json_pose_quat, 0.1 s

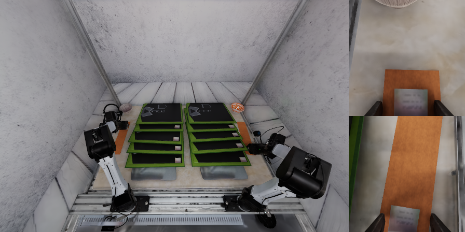R 313 -477 28, 52 1 -86, 2 -100 0, 56. L 526 485 15, 62 1 -79, 3 -100 1, 56. Camera -59 61 801, 66 0 -75, 0 -100 -1
{"right": {"position": [0.313, -0.477, 0.028], "rotation": [0.005, -0.963, -0.009, -0.268], "gripper": 0.056}, "left": {"position": [0.526, 0.485, 0.015], "rotation": [0.001, -0.945, -0.016, -0.328], "gripper": 0.056}}

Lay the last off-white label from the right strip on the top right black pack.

{"right": {"position": [0.306, -0.474, 0.006], "rotation": [0.014, -0.969, -0.003, -0.247], "gripper": 0.057}, "left": {"position": [0.514, 0.479, -0.011], "rotation": [-0.014, -0.955, -0.017, -0.295], "gripper": 0.057}}
